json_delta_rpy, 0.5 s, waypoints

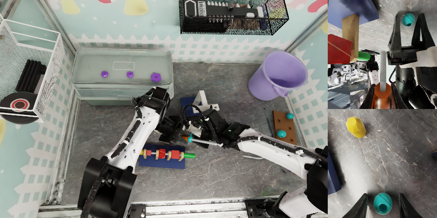R 310 -14 16, 19 39 -90, 91 -42 0, 45. L 266 51 147, -30 -75 -58, 90 -43 8, 18. Camera 127 179 750, 40 -8 -91, -4 -100 7

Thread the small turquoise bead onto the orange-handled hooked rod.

{"right": {"position": {"x": 0.2, "y": -0.5, "z": 15.1}, "rotation": {"roll": 0.0, "pitch": 0.0, "yaw": 0.1}, "grip": 0.00}, "left": {"position": {"x": -0.3, "y": 0.0, "z": 0.0}, "rotation": {"roll": 0.3, "pitch": 0.1, "yaw": 0.1}, "grip": 0.00}}
